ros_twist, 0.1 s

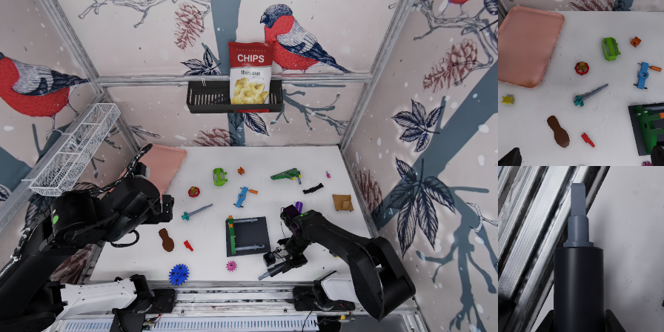R 100 -173 49, -30 36 -88, 90 42 -14, 32. L 187 209 361, 71 0 -70, -1 -100 0, 97. Camera -127 -58 881, 64 0 -77, -1 -100 -1

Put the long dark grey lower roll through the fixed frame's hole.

right_twist: {linear: {x: 0.188, y: 0.049, z: 0.032}, angular: {x: -0.24, y: 0.69, z: -0.66}}
right_gripper: {position: 0.000}
left_twist: {linear: {x: 0.000, y: 0.000, z: 0.000}, angular: {x: 0.00, y: 0.00, z: 0.00}}
left_gripper: {position: 0.097}
